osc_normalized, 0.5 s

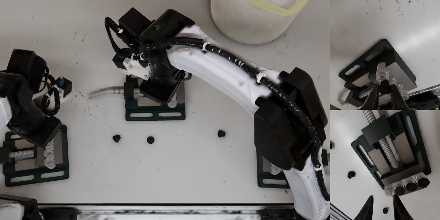R 280 13 92, -4 4 -100, 88 -47 -5, 28. L 189 277 77, -4 1 -100, -51 -86 1, 17. Camera -34 3 878, 33 1 -94, 0 -100 -1

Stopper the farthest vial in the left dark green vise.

[-0.071, 0.096, -0.046, 0.082, -0.013, 0.543, 0.40, 0.002, -0.004, 0.002, -0.001, 0.002, 0.001, 1.00]
